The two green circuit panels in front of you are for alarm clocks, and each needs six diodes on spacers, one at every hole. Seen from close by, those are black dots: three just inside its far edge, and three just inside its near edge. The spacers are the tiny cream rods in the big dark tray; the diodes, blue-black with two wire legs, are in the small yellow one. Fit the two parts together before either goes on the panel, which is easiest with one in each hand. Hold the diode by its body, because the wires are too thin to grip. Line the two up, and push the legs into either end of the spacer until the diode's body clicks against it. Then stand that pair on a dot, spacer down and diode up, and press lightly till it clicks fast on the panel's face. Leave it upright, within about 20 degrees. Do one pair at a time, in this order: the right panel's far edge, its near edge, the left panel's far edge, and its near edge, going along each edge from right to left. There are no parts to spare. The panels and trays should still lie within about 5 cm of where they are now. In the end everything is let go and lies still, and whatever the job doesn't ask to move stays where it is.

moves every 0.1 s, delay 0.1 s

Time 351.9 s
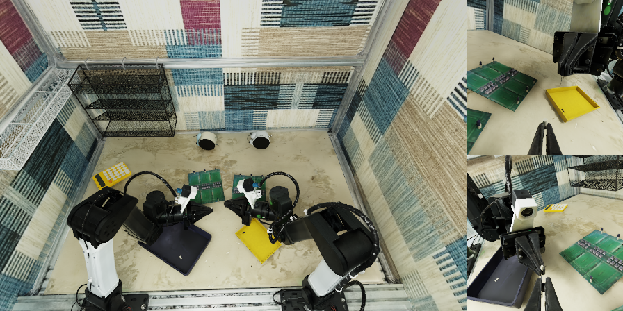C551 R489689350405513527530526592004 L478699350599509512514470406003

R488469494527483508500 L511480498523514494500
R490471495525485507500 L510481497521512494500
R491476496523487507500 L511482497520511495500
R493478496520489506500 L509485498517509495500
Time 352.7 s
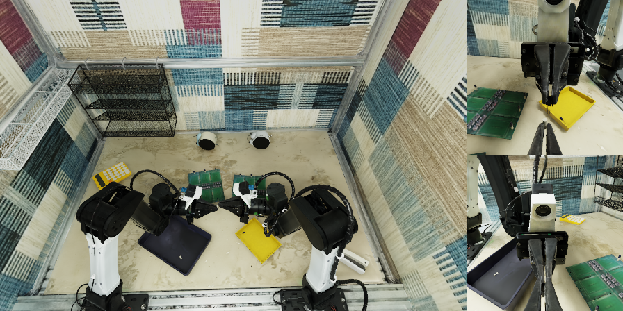C551 R485688349401504511511507599004 L484695349600503495495490401003

R496479498512495504500 L503490501508502497500
R496480498511496504500 L502489502508502497500
R496480498511496504500 L502488502508502496500
R496480498510496504500 L503488502509502496500
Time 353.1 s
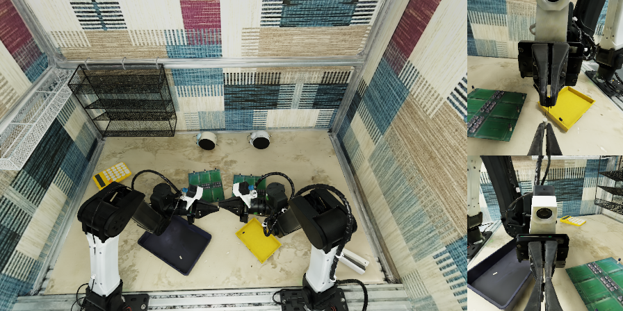C551 R484687349401504510510505599004 L484695349600503494495490401003

R497482498509497504500 L502489502508501497500
R498487498507498503500 L501493501506501498500
R499491498504499502500 L501496500503501499500
R499494499 L501496500
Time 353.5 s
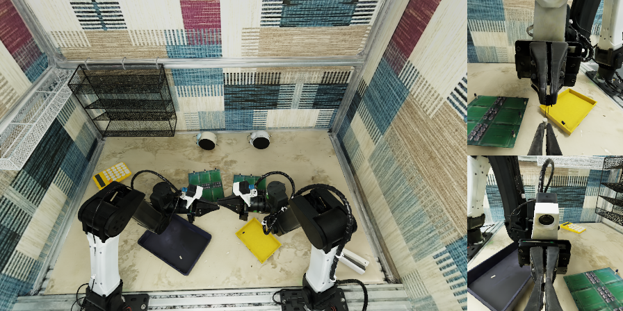C551 R484684349400500507507498600004 L484693350600501493493497400003

R500496500 L500498500
R500497500
hold
hold
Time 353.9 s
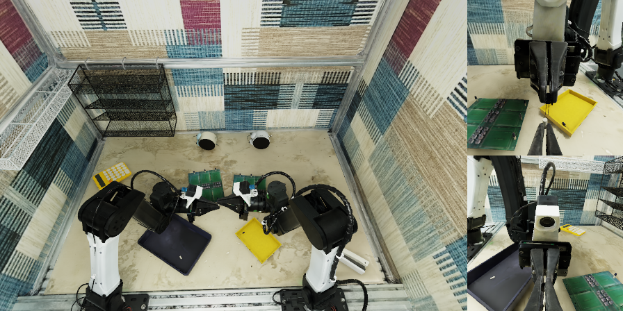C551 R484683349400499507507497600004 L484693350600501493493498400003

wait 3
R499501500
R498500499
R498500500
hold
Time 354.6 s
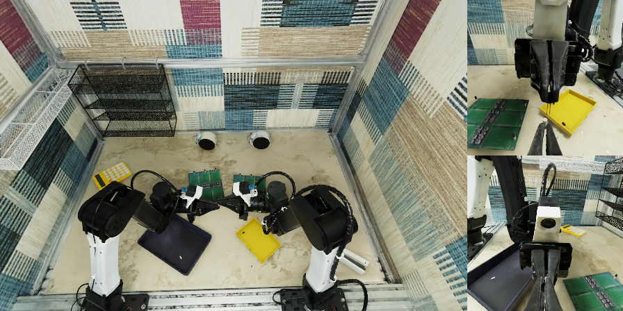C551 R483682349400499506506497600004 L484693350600501493493498400003

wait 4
R501501502
R503500505
R503500504
R502501502
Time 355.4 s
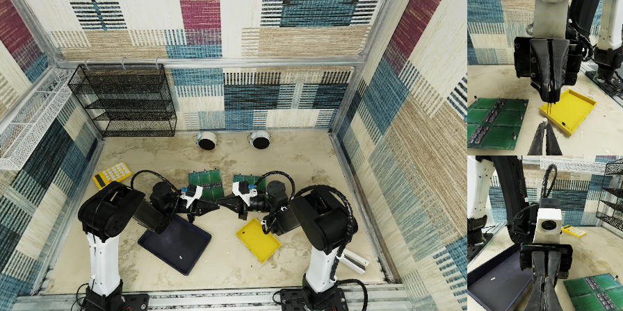C551 R483682349400499506506496600004 L484693350600501493493497400003

R502501501
R502501501
R503501502
R502501501
R502501501
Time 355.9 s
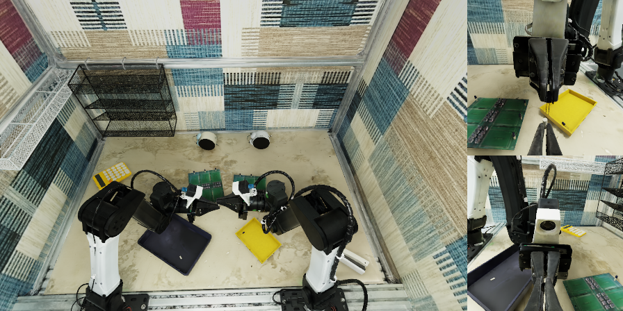C551 R483682349400499507507497600004 L484693350600501493493497400003

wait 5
R500506499498499499500
R499510499497498498500
R499511499497499498500
R499513500497499498500
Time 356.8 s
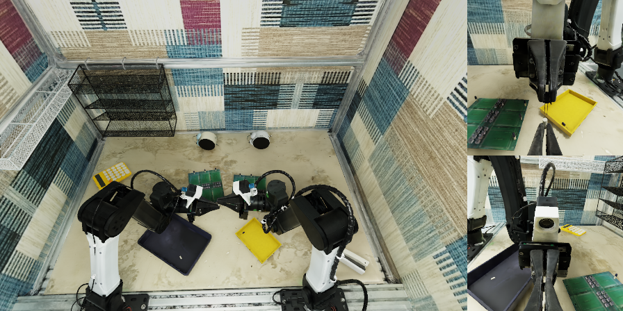C551 R484683349400500506506498600004 L484693350600501493493497400003

R499515500496499498500
R499518501496499498500
R499519501495500498500
R499517501496500498500
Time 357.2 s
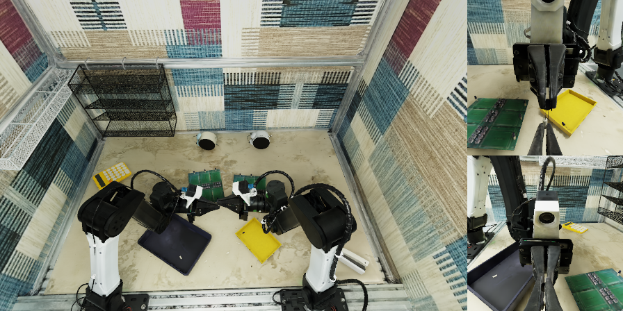C551 R483685349400501506506501600004 L484693350600501493493497400003

R499514501497500498500
R499512501
R499512501
R499512501
R499511500
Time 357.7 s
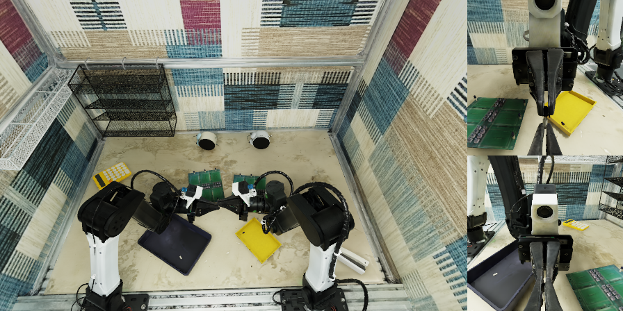C551 R483686349400502506506502600004 L484693349600501492492497400003

R499510500
R499510500
R499509500
R499506500
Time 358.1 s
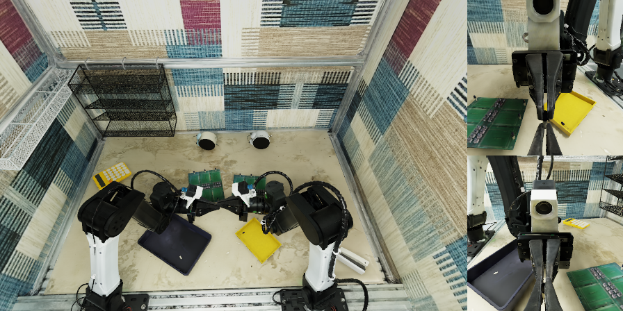C551 R483688350400503506506504600004 L484693349600501492493496400003

R499502500
R500502500 L501498500
R500502500
R500502500
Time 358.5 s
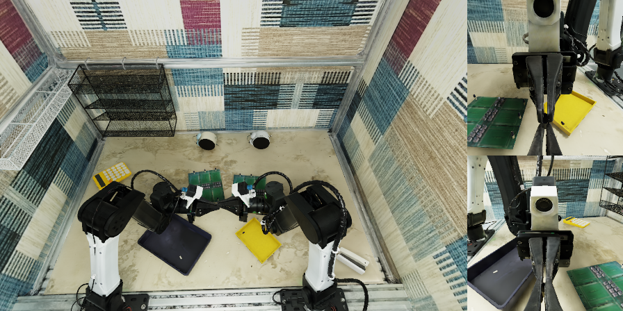C551 R483688350400503506506503600004 L484693349600501493493496400003

R500502500
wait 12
R500499500500500500540
R500496500501500500540
R502490500503500501535
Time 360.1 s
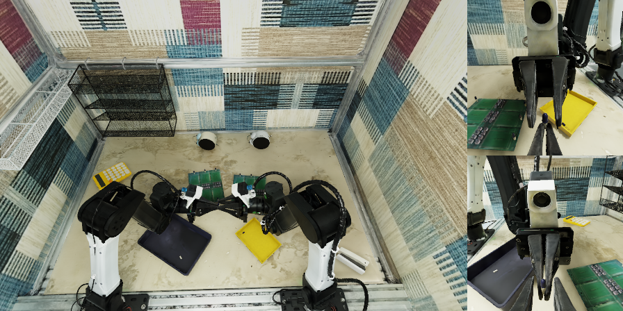C551 R483691350400505505506507600042 L485692349600500492492500400003

R504482500507500503513 L499505501497499501500
R504478499507503496507 L499506501496499502500
R503475499507505489500 L499506501497499502500
R502472499506508483500 L499506501497500502500
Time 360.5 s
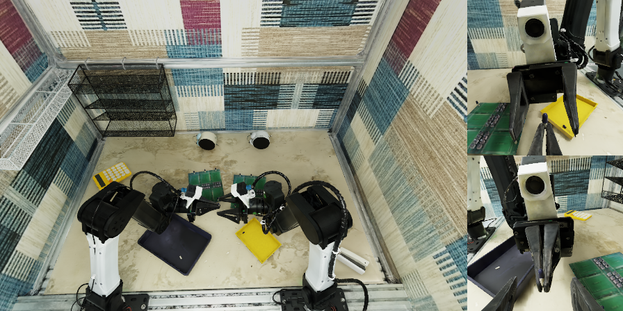C551 R484689349401510507507507599055 L485691349600500492492500400003

R501479500504509478500 L499505500497500501500
R499491500499510475500 L499504500
R501499499497511473500 L500503500
R502502499497511472500 L500503500
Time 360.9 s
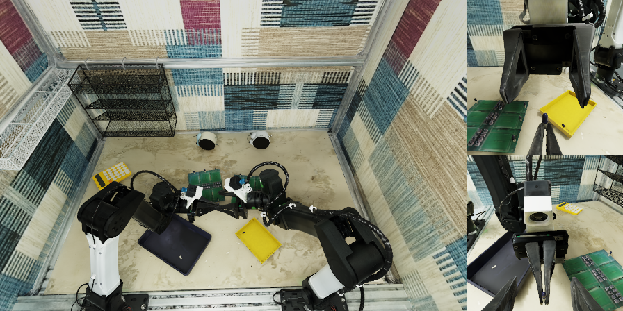C551 R483683349406530515517503599055 L485692349600501492492499400003

R501500499498512472500 L500503500
R500498500499512473500 L500503500
R500498500500512474500 L500502500
R504498503502510482495 L500502500
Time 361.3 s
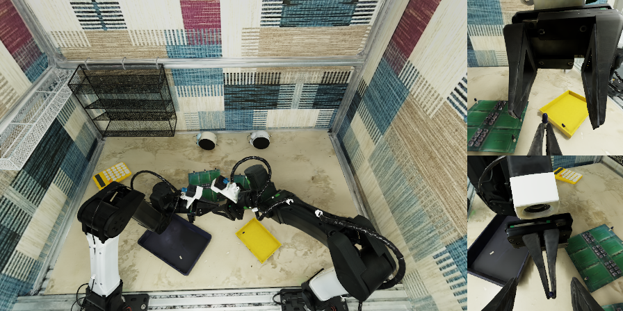C551 R481686347420557519525504597055 L485692349600501492492499400003

R507499507502507489495 L500502500
R508501509502505495492 L500502500
R504497511503504499492 L500502500
R500492512504503501492
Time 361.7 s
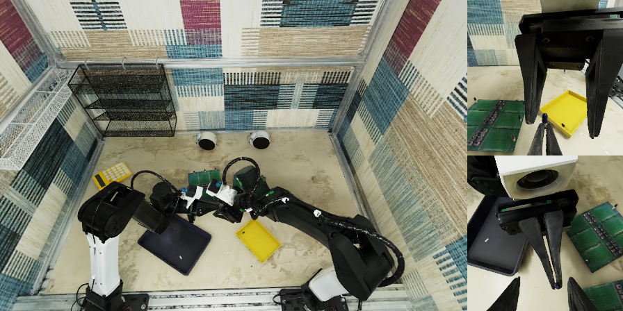C551 R483691346430568520530504595045 L485693349600501492492498400003

R499490513505502502492
R498489512505502503494
R497485512506501504500
R496482511506501505500
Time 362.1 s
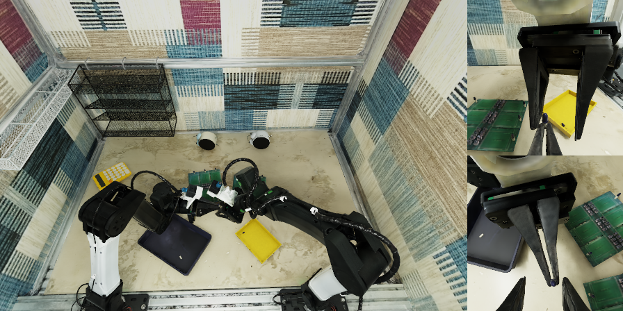C551 R484693347432570519532505595037 L485693349600501492492498400003

R495481511507501505500
R495481510507501505500
R495480510507501505500
R495480510507500505500
R495481510506500505500
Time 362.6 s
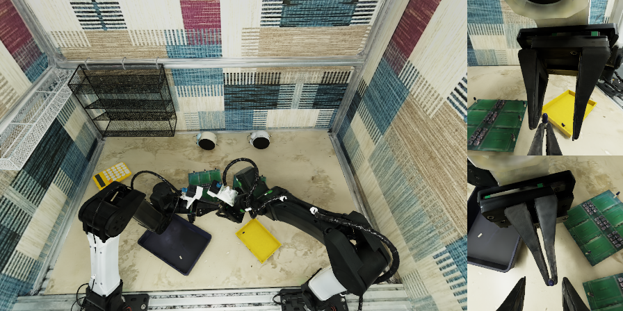C551 R484693347432571520532504595037 L485693349600501492492498400003

R495482509506500505500
R496486506505500504500
R498491502503500503500
R499493500
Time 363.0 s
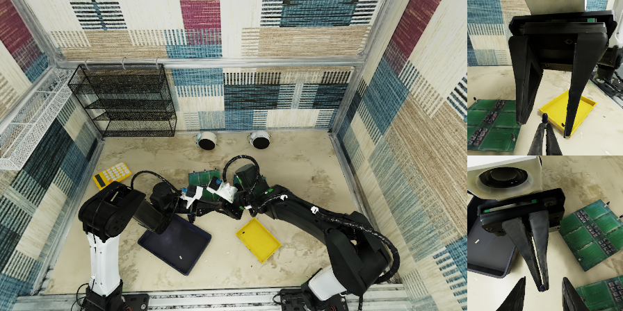C551 R483690350430567523533501595037 L485693349600501492492498400003

R500497499
hold
R500502498
R500503498
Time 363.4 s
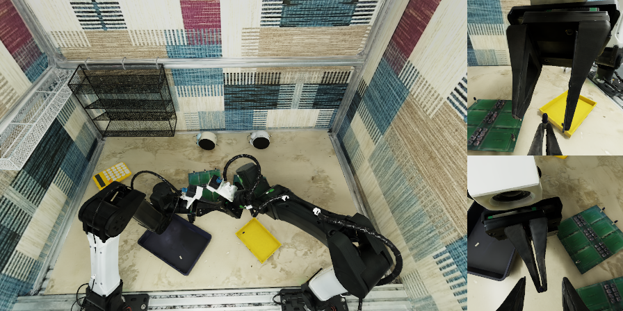C551 R483688350429566525533500594037 L485693349600501492492498400003

R500502498
R500502498
R500502498
R500502498
R500502498
R500502498
R500502498
R501502498
R501502498
R501502498
R500502498
R500501498
R501501499499500500495
R501501499499500500495
R501501499499500499492
R501501499499500499492
R500501499499500499492
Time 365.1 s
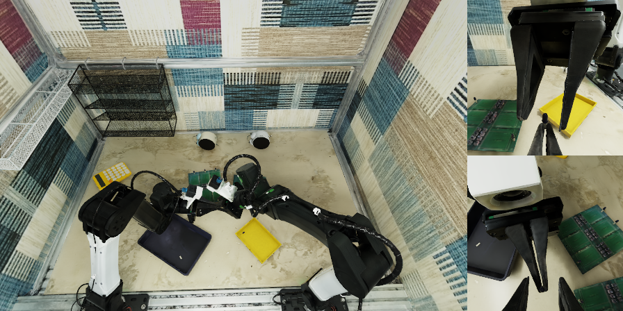C551 R483688350429566524533501595026 L485693349600501492492498400003

R500500500500500500492
R500499501500500500492
R500499501501500500492
R499499501500500500492
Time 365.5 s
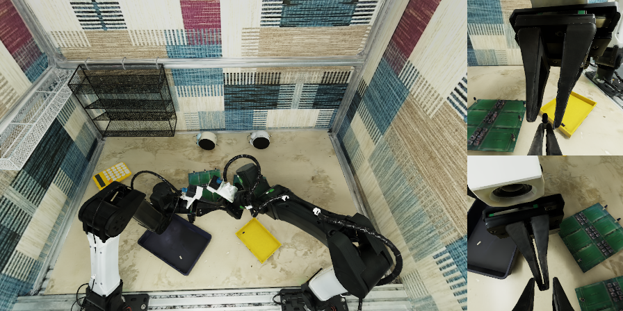C551 R483689350429567523533501595016 L485693349600501492492498400003

R499499501501500500494
R500499501501500500495
R500499501501500500495
R500499501501500500495
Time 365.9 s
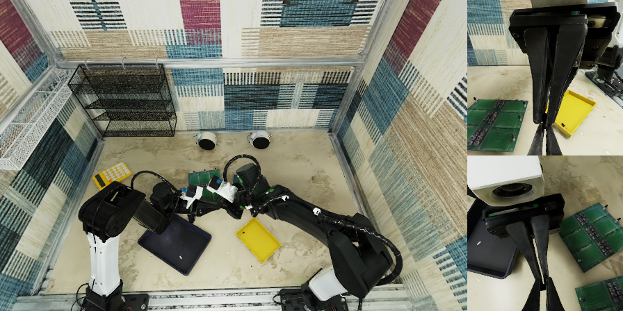C551 R483689350429567523533501595004 L485693349600501492492498400003

hold
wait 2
R500499501500500500506 L500501500500500500528
L500501500500500500528
R502497501501501501500 L498502500500500500517
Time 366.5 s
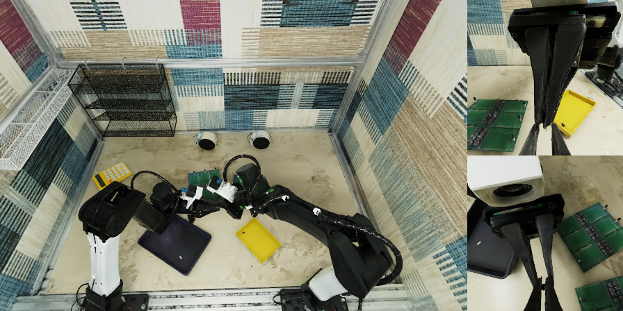C551 R483689349429567523533501595004 L485693349600501492492498400029

R503495501501502501500 L496502500
R498501514501506501500 L489500500
R493509527501509501500 L482498501
R492512529501510501500 L482498500
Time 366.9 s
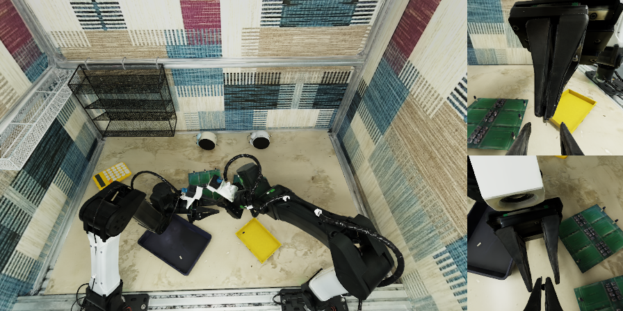C551 R483688351429566526535501594004 L483694350600501493493497400030

R487518534501511501500 L486497494504503505500
R483517538503512502500 L491496489508507510500
R480515539504511503500 L492495487510508512500
R477518539504512503500 L489498485510508514500
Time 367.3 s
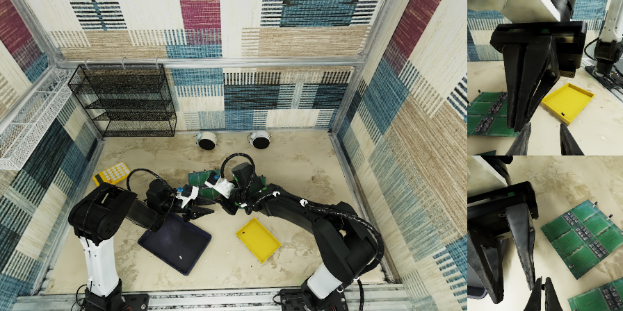C551 R480696360433567531543502590004 L480692349599508491491503400030

R475517535504512503500 L486507483508508515500
R475516533504511503500 L485510479506508516500
R482510526504509503500 L487509481503506512500
R485509519504508503500 L487506480504506512500
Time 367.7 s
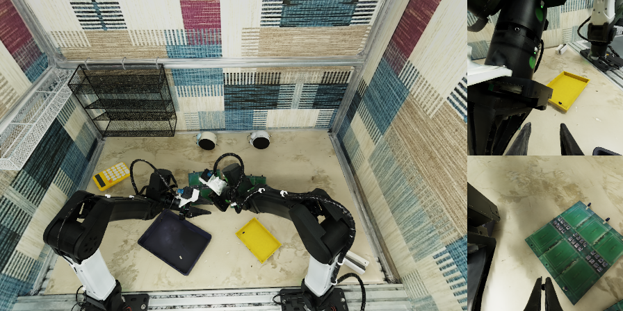C551 R473703367435566537550501586004 L477692347597522486483511402030

R486509513504508503500 L486504481505506513500
R484512509503507502500 L487499484507506512500
R487514508502507502500 L488496486508505511500
R492513508501506501500 L488497485506505510495
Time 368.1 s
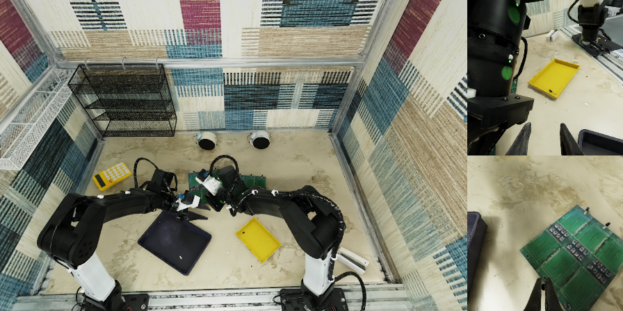C551 R469705368436565541554500584004 L475694343593534483477514404030

R497512508500505500500 L488497486505505510495
R499512506500504500500 L489495487506505509492
R499513505499503499500 L490494487506504508493
R499514504 L490494487506504508495
